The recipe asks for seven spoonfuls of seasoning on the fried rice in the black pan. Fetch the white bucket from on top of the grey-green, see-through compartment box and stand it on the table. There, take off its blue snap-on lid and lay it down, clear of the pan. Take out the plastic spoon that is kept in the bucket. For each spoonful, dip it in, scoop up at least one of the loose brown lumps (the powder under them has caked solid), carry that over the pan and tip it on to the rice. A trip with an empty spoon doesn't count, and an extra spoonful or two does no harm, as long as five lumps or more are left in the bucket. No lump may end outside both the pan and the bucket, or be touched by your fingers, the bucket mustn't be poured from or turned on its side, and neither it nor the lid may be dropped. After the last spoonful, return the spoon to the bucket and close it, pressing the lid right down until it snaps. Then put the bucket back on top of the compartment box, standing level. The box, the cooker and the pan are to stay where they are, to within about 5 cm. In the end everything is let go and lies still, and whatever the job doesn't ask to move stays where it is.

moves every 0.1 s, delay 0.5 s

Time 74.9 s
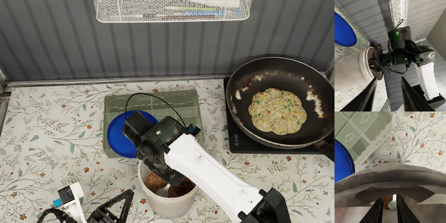C556 R500703341511597519579503439025 L478671316559493580523406475050

R509505501
R508505502
R508505502499502497500
R508505502499501497500
R508505502499502497500
R507505501499501497500
R507505501499501497500
R506505500
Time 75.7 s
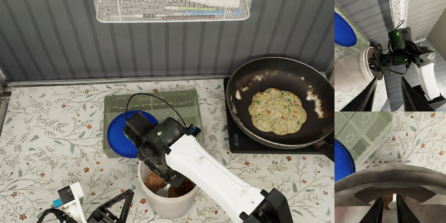C556 R500703341511597520579504439025 L478671316559493580523406475050

R504505499
R503504500
R497500499
R493496497
R494494498
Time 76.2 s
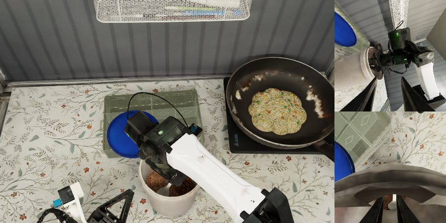C556 R501703342512597520579503438024 L478671316559493580523406475050

R494494498
R494494498501499502476
R495494499501499502476
R495495500501500502492
R496495500501500503492
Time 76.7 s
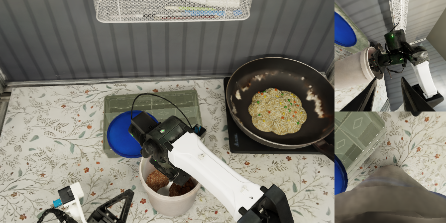C556 R504706343515597518578499437025 L478671316559493580523406475050

R497496500500500502492
R498492499500500502492
R498485499501500503492
R499475499502500504492
R500468499503500505492
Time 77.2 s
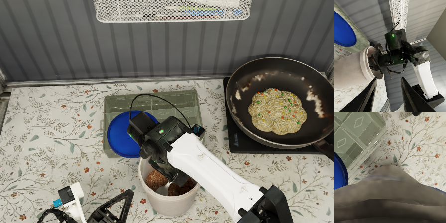C556 R503705343515597519578500437009 L478671316559493580523406475050

R500458499505500508492
R501452498506500511492
R502446498507499514492
R502443500508499516492
R501447499506501517492
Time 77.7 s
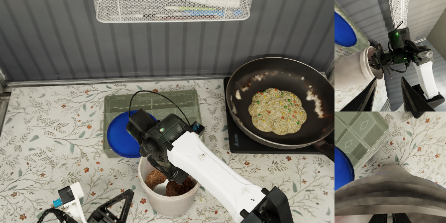C556 R502701343513597521578503437009 L478671316559493580523406475050

R501452498505504517492
R502465494501510516492
R503475490498516515492
R503482487496520515492
R504487486494522514492
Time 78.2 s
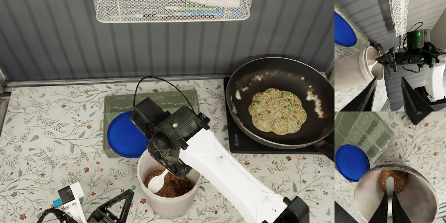C556 R502683342497596528576520438009 L478671316559493580523406475050

R505492490495517510492
R504492493496516510492
R505494493496515509492
R505493492496515509492
R504491494497516510492
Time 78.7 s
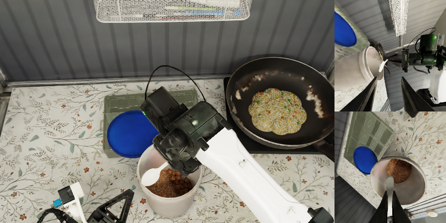C556 R501676338487596526559529425009 L478671316559493580523406475050

R504490494498516510492
R504491495498516510492
R503491497499512509492
R501492501500508507492
R501494503501505505492
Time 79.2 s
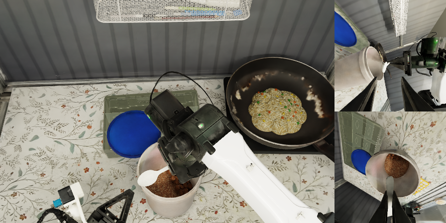C556 R502675334484596522545527415009 L478671316559493580523406475050

R502495504502503503492
R502496504502502503492
R503496504502502503492
R503496504502501502492
R502496503
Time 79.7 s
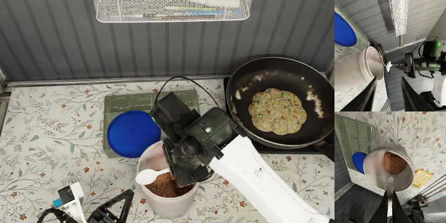C556 R502674331481596521532526409009 L478671316559493580523406475050

R500497501
hold
hold
hold
L507499508502501500500
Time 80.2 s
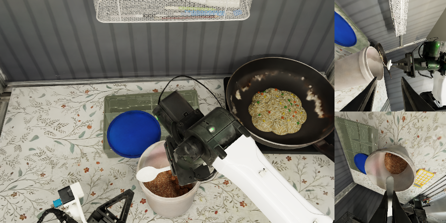C556 R503673333479595523529528409009 L478671316559493580523406475050

L513498515504501501500
L518495520505502501500
L517491519507502501500
L514484514508503499500
L511483510508502498500
L509488508506502499500
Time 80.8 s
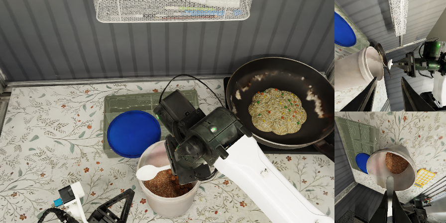C556 R503673333479595523529529409009 L480673319559495581525406476050

L508492507504502500500
L507494507503501500500
L506495506
L506497506
L505498506
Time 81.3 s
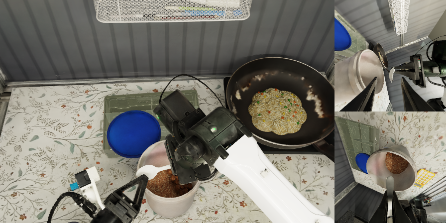C556 R503673333479595523529529409009 L486671325560492579525407471050

L504498505
L502499503
hold
hold
hold
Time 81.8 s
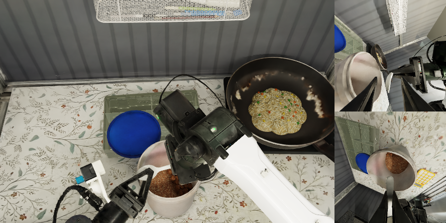C556 R503673333479595523529529409009 L488669328560490579524408470050

L501500500501501501495
L500500500501501501495
L501500499500501500492
L500500499500500500492
L500500499500500500492
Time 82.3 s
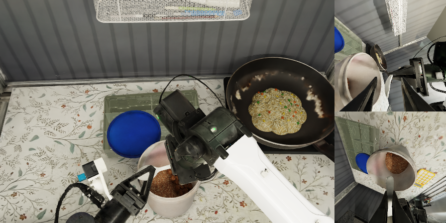C556 R503673333479595523529529409009 L488669329560490579524408470050

L500500500500500500492
L500500499500500500492
L500500499500500500492
L500500499500500500492
L500500500500500500492
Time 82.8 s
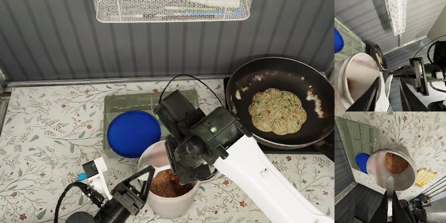C556 R503673333479595523529529409009 L488669329561490579525408469036

L500500500500500500492
L500500500500500500492
L500500500500500500492
L500500500500500500493
L500500500500500500494
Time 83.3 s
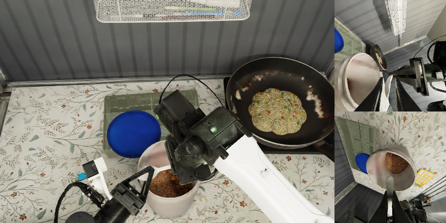C556 R503673333479595523529529409009 L488669329561490579525408469022

L500500500500500500495
R499502501 L500500500500500500495
R499502501 L500500500500500500495
R499502501 L500500500500500500495
R500502502 L499500500499500499495
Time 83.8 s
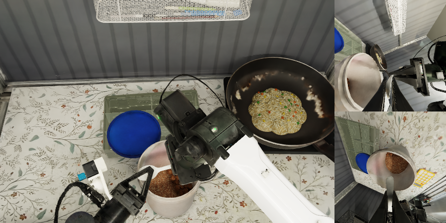C556 R503672332479595524529529409009 L488669329561490579525408469010

R499502502 L499500501499500499506
R499502502
R499502502
R499502502
R499502502
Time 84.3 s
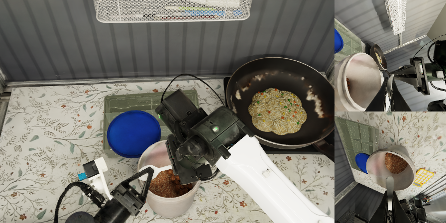C556 R503672332479595523529528408009 L489669329562490578525409468007

R499502502
R499502502
R499502502
R499502502
R500502502
R500502502
R500502502
R500501501
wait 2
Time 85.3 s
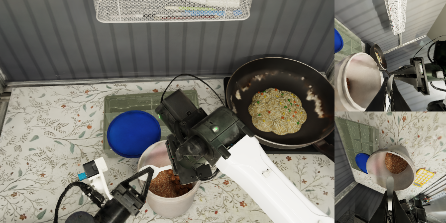C556 R503672332479595523529529409009 L489669329562490578525408469008

R500501501500500500520
R500501501500500500520
R500501500499500500515
R499501497
R499500495497499502500
R499498495497499502500
R502487492498499502500
R505477490
R504478492504479496500
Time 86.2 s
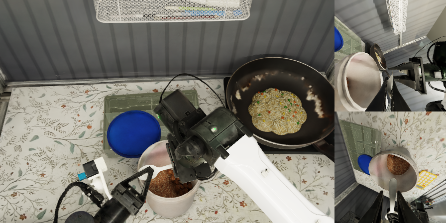C556 R503673334481595525528530409027 L489669329562490578523407470007

R504486494509458489500
R504498495511441483500
R502500496514431480500
R501499498516426480500
R500497499517424481500
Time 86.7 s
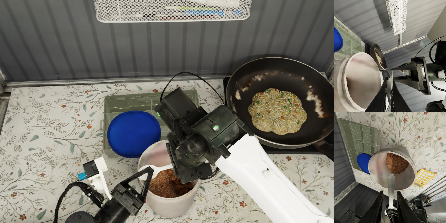C556 R504668333478594525531531410027 L489669329562490578524408469007

R500496500517423481500
R499496500517423481500
R499496500518422481500 L502501501498504500500
R499496500518422481500 L504501503496508499500
R504495498516441489500 L506502505492514498500
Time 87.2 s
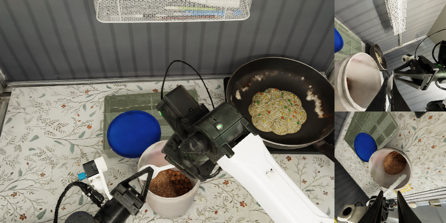C556 R505668332480595523589528464027 L489669329562490578524408469007

R508494495515460498500 L510504505489520498500
R515490491515474508500 L513508504486524498500
R517479491518480517500 L517505501486527496500
R515469495521482523500 L519513500484529497500
R511466496523482525500 L519518498482529499500
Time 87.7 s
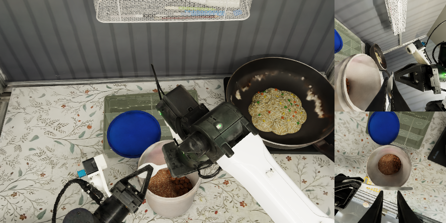C556 R505670331481596521583504556027 L488669331565492575522407471007

R507470496522481525500 L518517498482529499500
R506474495521481525500 L517514497482529498500
R505476495521481525500 L515513497482529498500
R505475494522482526500 L514515497482529498500
R502476494523483526500 L513514497482528498500
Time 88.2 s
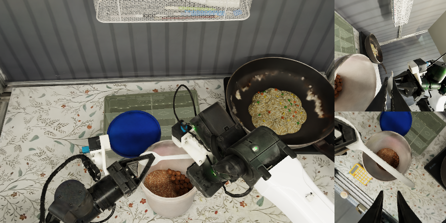C556 R516670325466590527569505572027 L491667336581496559511403477007

R500477493524483527500 L512514497482528499500
R495482496523486527500 L508512494486521499500
R492484498522488526500 L505511492489514500500
R489482500520490522500 L502511491491508501500
R489479501519492519500 L501510495493505501500
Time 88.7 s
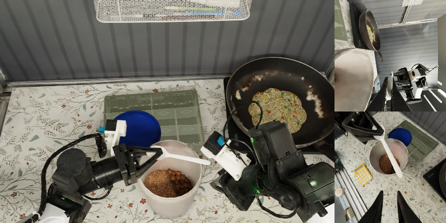C556 R525670322441573534557508582027 L495668339595499532502400491007

R490478502517494517500 L501510497494503501500
R492480501515496517500 L501510499495502501500
R494483501513497516500 L501510500495501501500
R495484501513497515500 L500508501496500501500
R496481501511497512500 L500505501
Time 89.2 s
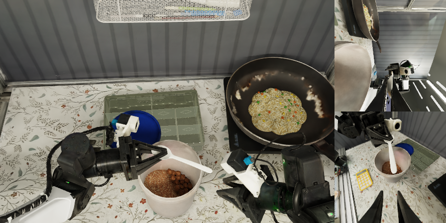C556 R525674320423550538548507588027 L497668338599499516499400499007

R496478500510497510500 L499503500
R496476499509497507500 L500503500
R497480498507498506500 L500502500
R498483497506498505500 L499502500
R498485497505498505500 L499502500
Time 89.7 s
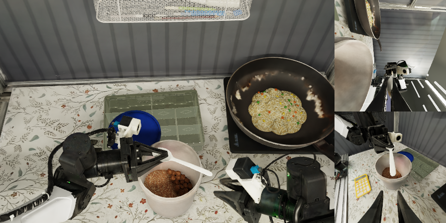C556 R525676321417539541547507588027 L497670338599500515500400503007

R498488497504498504500
R499493498502499502500
R500497499
hold
hold
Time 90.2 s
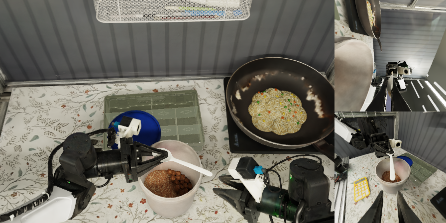C556 R524672321415532542545504589027 L497670338599501515500400504007

hold
hold
R497499506499499498500
R494498511498499497500
R492496514498499496500
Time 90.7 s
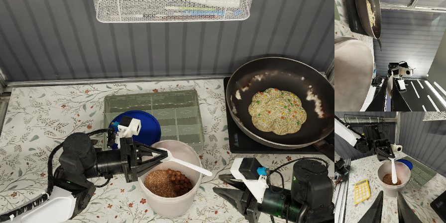C556 R524670321414530542544503590027 L497671338599501515500400504007

R491496513499499496500
R490497509500499497500
R490500508500500497500
R491501509501501497500
R491498510501501497500
R491496511502501498500
R492494511502502498500
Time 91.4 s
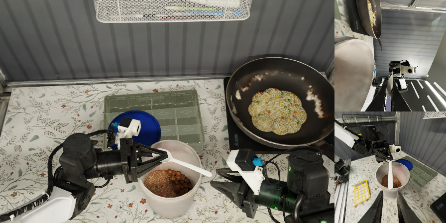C556 R521669324414532539543505590027 L497671337599501515500400504007

R494495509502502499500
R496494509502502499500
R497494509503502499500
R497494508
R497494508
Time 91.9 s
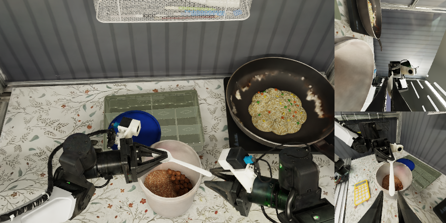C556 R519671325414534538542505591027 L497671337599501515500400504007

R497494507
R498495506
R499496504
R500498502
hold
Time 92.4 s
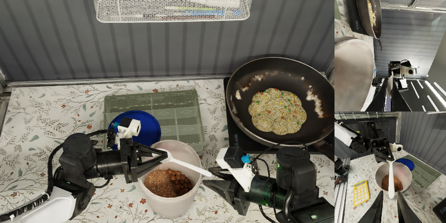C556 R518670326415534539543504590027 L497671337599501515500400504007

hold
hold
R500500500500499500473
R500500500500499500473
R500501499500499500490
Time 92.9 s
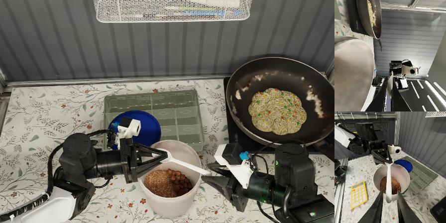C556 R518669327415534541544503590027 L497671337599501515500400504007

R500501499500500500491
R500501499500500500491
R500501499500500500491
hold
hold
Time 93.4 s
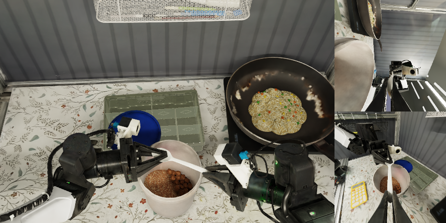C556 R518669327415534540544503590010 L497671338599501516500400504007

hold
hold
L501500499500501500540
L501500499500501500540
L501500500500500500527
L501500501500500500505
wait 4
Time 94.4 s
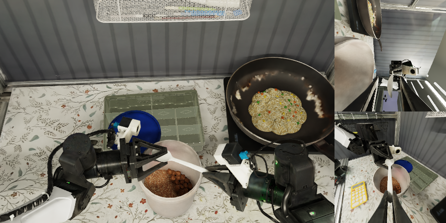C556 R518669327415534540544502590010 L497671338599501515500400504049

L488498500
L476497498
L464498495500501501500
L456497491
L461494488502504501500
R507496493500504499491 L463501487502507502500
R514494485499507497491 L463509487501509504500
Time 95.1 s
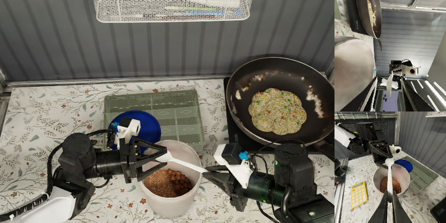C556 R517669327415534540544503590010 L493672338599501516501400505050

R515494484499508497491 L469512487500509504500
R520495479496512496491 L480517489499508504500
R525501475493516494491 L491519491500509504500
R526505474492517494491 L496517494501508503500
R529503473492519493491 L498522499500507503500
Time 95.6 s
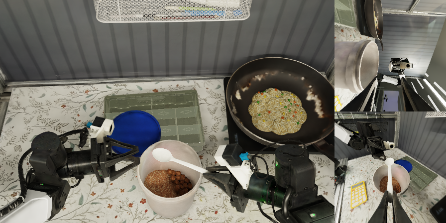C556 R519668325416534543546500589010 L478672338599503515502400503050

R531506473490521492491 L499531500498506504500
R528509478489519492491 L498529500497505503500
R529505478490521492491 L498518498498504502500
R530499480492522493491 L498507496498502500500
R529495481494521494491 L498501497
